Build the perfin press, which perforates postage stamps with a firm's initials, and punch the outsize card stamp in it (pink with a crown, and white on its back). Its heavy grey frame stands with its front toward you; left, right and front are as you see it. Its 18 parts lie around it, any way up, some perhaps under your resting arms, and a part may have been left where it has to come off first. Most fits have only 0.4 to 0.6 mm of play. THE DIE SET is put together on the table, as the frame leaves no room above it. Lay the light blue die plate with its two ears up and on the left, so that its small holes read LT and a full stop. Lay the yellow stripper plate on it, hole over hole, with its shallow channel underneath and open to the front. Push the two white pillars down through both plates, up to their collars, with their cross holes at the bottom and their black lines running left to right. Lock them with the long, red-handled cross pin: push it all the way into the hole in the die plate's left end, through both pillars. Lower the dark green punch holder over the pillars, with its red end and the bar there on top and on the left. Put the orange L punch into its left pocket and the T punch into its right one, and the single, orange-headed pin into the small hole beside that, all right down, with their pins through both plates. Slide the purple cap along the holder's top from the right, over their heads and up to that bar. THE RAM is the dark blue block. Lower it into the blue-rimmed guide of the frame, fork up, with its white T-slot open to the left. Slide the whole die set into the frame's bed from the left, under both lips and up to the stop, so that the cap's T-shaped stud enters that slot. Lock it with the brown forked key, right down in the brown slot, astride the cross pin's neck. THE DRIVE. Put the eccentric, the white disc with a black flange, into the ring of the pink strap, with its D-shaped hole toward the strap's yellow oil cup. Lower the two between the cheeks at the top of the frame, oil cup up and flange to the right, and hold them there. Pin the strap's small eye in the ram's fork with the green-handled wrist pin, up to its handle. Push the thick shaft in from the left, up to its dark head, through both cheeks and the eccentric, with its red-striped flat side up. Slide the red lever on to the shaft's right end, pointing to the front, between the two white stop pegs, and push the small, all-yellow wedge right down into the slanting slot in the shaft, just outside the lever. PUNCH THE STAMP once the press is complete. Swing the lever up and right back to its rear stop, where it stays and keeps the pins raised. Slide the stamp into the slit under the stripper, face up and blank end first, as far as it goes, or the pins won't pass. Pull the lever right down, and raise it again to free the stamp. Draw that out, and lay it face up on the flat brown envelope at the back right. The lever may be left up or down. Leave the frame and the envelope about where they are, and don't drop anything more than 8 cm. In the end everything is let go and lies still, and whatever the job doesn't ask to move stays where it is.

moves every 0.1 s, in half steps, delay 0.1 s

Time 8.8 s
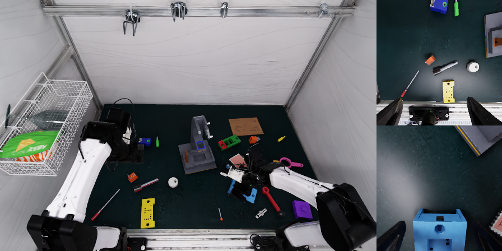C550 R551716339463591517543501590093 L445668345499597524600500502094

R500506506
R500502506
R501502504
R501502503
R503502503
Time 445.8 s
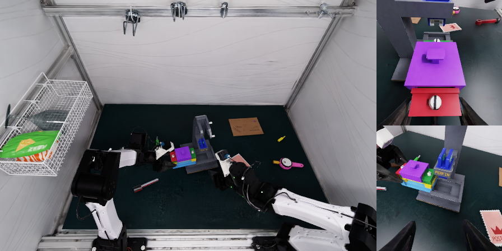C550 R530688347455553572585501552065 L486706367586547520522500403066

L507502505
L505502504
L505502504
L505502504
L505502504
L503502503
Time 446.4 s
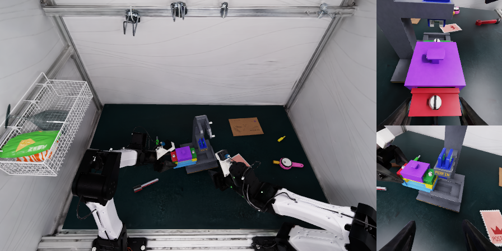C550 R530688347455553572585501552065 L486706367586547520522500403066

hold
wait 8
L507502505
L517502506
L525500509
L525500509
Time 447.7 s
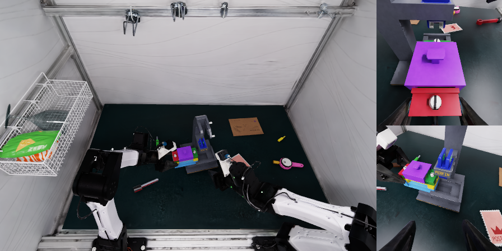C550 R530688347455553572585501552065 L489706368585548520522502402066

L521500507
L513502507
L511502504
L513500505
L515502505
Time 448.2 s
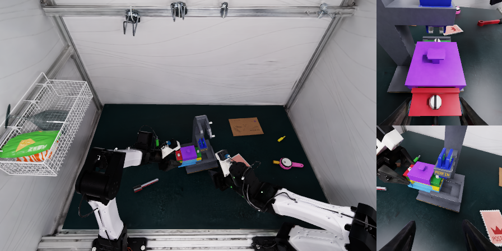C550 R530688347455553572585501552065 L492706369585548520522501403066

L515502505
L509502503
L504502501
hold
hold
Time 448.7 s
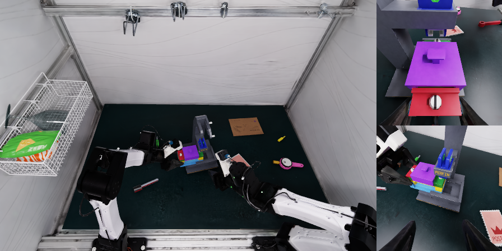C550 R530688347455553572585501552065 L494706369585548520522501403066

hold
L509502503
L520500505
L518500504
L519500507
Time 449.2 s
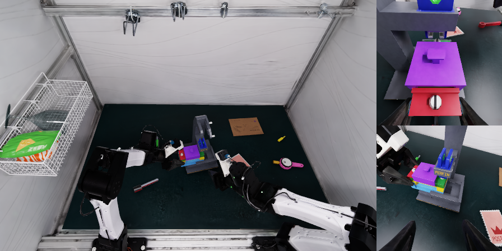C550 R530688347455553572585501552065 L496706369585548520522501403066

L517500506
L519500507
L519500507
L517500506
L518500504
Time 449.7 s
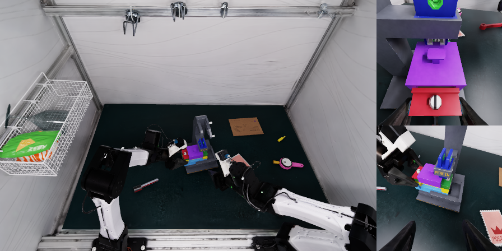C550 R530688347455553572585501552065 L500706370585548520522501403066

L514500503
L509502503
L506502502
hold
hold
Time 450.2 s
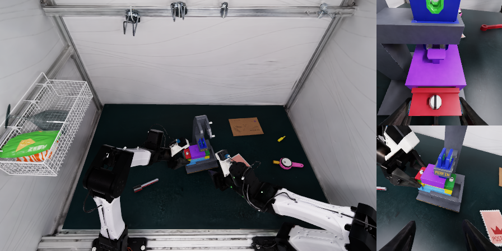C550 R530688347455553572585501552065 L501706371585548520522501403066

hold
L509500503
L518500504
L521500505
L521500505
L518500504
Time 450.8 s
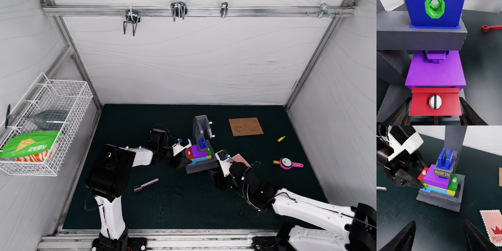C550 R530688347455553572585501552065 L504706371585548520522501403066

L518500504
L518500504
L518500504
L511500504
L506500502
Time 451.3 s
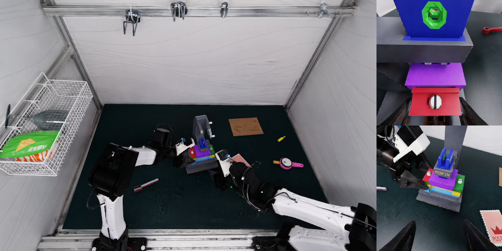C550 R530688347455553572585501552065 L507706372585548520522501403066

L506500502
L506500502
L506500502
L506500502
L504500501
L504500501
L504500501
L504500501
L504500501
L504500501
L504500501
L501500503
L497500503
L497500503500500500514
L497500501500500500514
L497500501502500501511
L491502501
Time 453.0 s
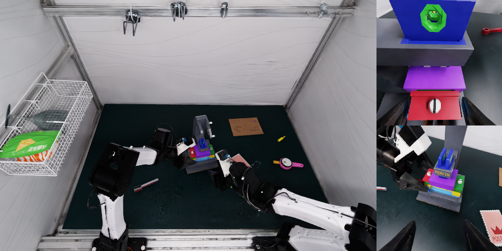C550 R530688347455553572585501552065 L509706372586548519522500402078

L488502504
L488502504
L462492493501500503500
L439484481499502504500
L436482476
L429476467494498511500
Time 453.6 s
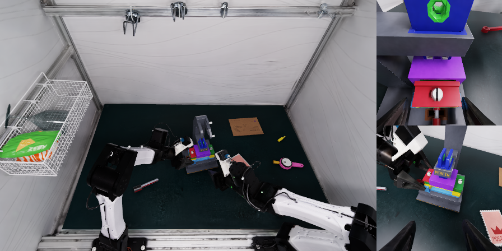C550 R530688347455553572585501552065 L504705372585549520523499403078

L427478460490496518500
L421482453484494522500
L413494470481488531495
L409504487477482543495
L416508503473482548494
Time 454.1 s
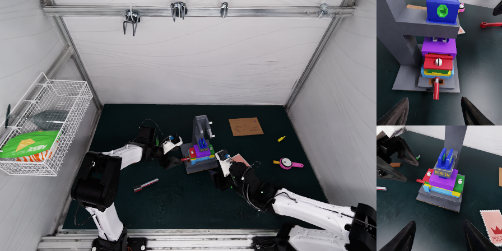C550 R530688347455553572585501552065 L489701369578559521529495404074

L420504510474482550500
L424512505471484551495
L424526499464484553500
L424536494462486554495
L422532492462486554500
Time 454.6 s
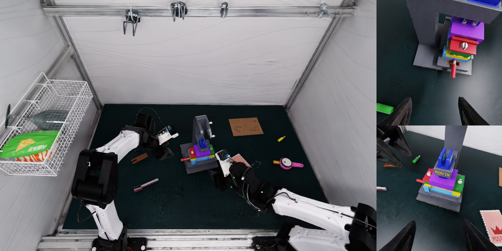C550 R530688347455553572585501552065 L479699376557580519540493409067

L424526488464490555495
L425522484464490555500
L424520482464492555495
L423520477463492557500
L421518477465494558495
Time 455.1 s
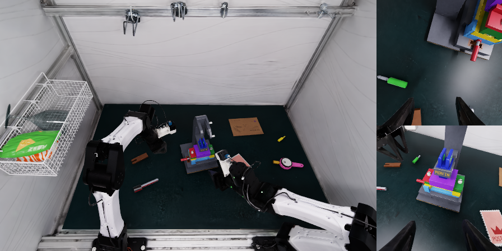C550 R530688347455553572585501552065 L469701380532594509548492413060

L420514474465494558500
L422512475467496558500
L426510476469498559500
L431512480473500558500
L434512481476500555500
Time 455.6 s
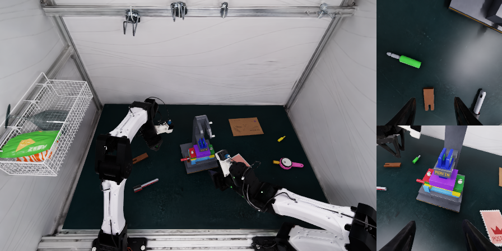C550 R530688347455553572585501552065 L459703384503600499552497415057

L446508479479500541500
L450510474482500532500
L455512472485500524500
L461514473486500523500
L463520472486500521500
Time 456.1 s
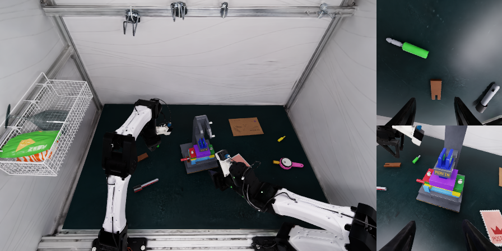C550 R530688347455553572585501552065 L454705385488599495552502414057

L466524471485500518500
L466526471485500518500
L468524476488500517500
L470522477488500515500
L474518478489500513500
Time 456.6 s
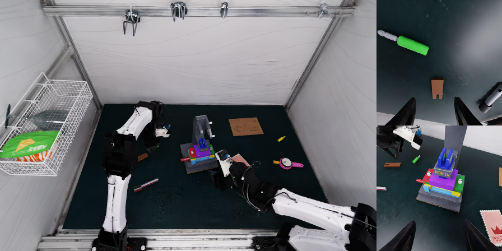C550 R530688347455553572585501552065 L452708384484598493551503414057

L476512477489500513500
L478510478490500511500
L478510478488500511500
L479510476488500511500
L479508476488500511500
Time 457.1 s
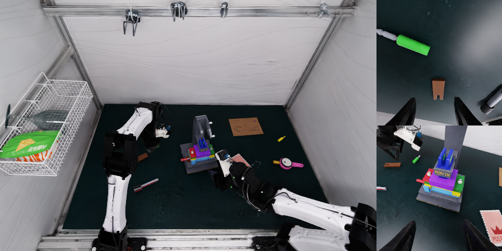C550 R530688347455553572585501552065 L451709384482598493551504414057

L481506476488500509500
L486504480491500507500
L489502488494500504500
L494500494
hold
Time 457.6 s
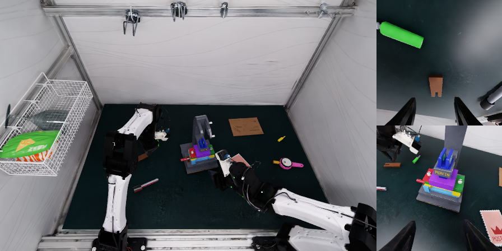C550 R530688347455553572585501552065 L449709381478597489551502414057

hold
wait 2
L499516504
L496530505503500497500
L496530505
L495530507
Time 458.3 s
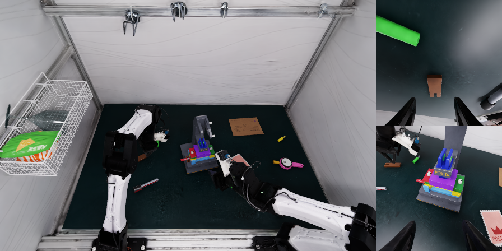C550 R530688347455553572585501552065 L448712380477597487551500414057

L500524513508502496500
L500522511505502498500
L502514511505504498500
L502512513505502498500
L499516508
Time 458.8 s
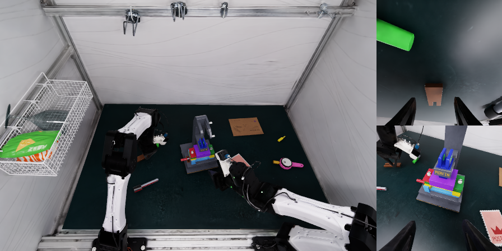C550 R530688347455553572585501552065 L447716380478597487552501415057

L498520506
L497522503
L500516506
L501508509505504498500
L502502511505504498500
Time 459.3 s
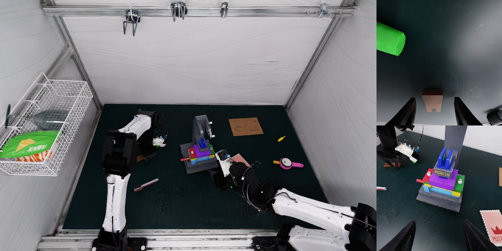C550 R530688347455553572585501552065 L446719379478597487552500415057

L503502510
L503500510
L504500508
L502498507
L502498505
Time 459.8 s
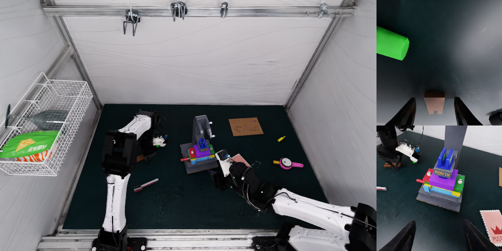C550 R530688347455553572585501552065 L446720380478597488551501414057

hold
hold
hold
L502498501500500500460
L500498500500500500460
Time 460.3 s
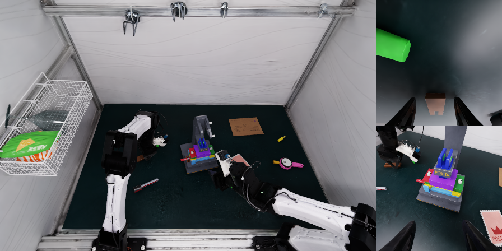C550 R530688347455553572585501552065 L446720380478597489551501414038

L500498500500500500475
L500498500500500500488
L500498500500500500488
L500498500500500500488
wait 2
L500476500
L500454500
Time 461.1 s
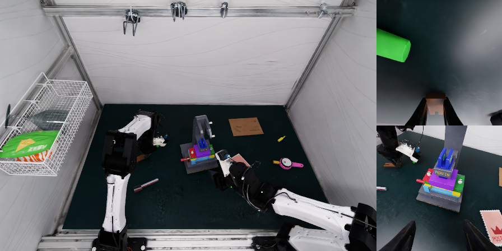C550 R530688347455553572585501552065 L446720380478597488551501414025

L500456500
L500464500
L499478496
L501480498
L502480501
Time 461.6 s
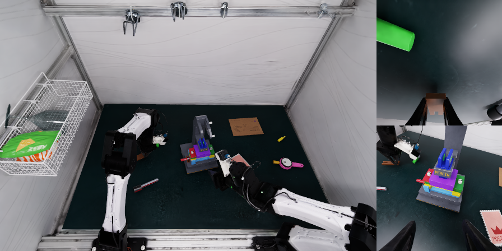C550 R530688347455553572585501552065 L446717380478597487551500414025

L501480503
L501482504
L501482504
L501486504
L501492503
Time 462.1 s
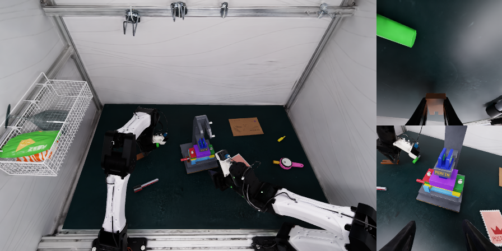C550 R530688347455553572585501552065 L446714380478597488551501414025

hold
hold
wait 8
R492504497492490493500 L515498501503496491490
R483510494486480485500 L528492504508494482490
R468534495479470480500 L540488506512490472490
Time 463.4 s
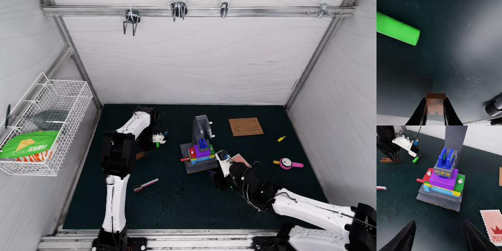C550 R529688347455554571585501553065 L447714380479597489551501414025

R459556496474464476500 L546482508513488469490
R465584496474464478500 L545484510515488469490
R470592494476468483500 L541490510514490473490
R479576495482474490500 L531496509512492477490
R479538499491480497500 L531494513514492477490
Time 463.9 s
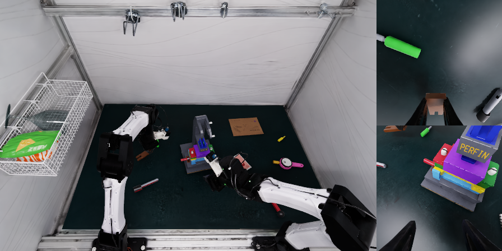C550 R524704347453572551573500568065 L454711381496600496555499416025

R482508502499488502500 L535492514517492476490
R486492504502492505500 L547484518523490466490
R487490506502494505500 L559476520528490457490
R490492505503496503500 L568468524532492452490
R492494504 L573462528535494449490
